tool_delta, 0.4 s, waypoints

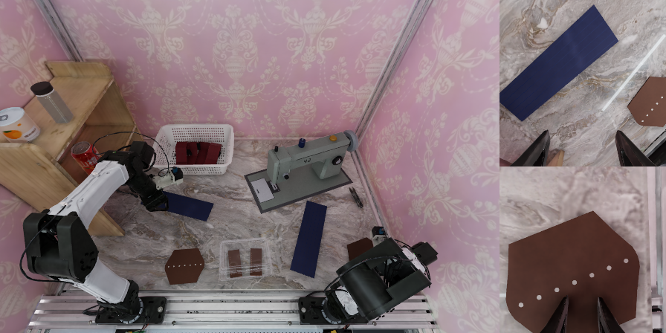R 423 849 271, 6 91 40, 100 -4 -5, 30. L -306 712 432, 17 98 10, 57 -1 -82, 65. Camera 867, 0 77 63, 100 0 0

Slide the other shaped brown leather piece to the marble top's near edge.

R472487495506495500499 L500500500500500500501
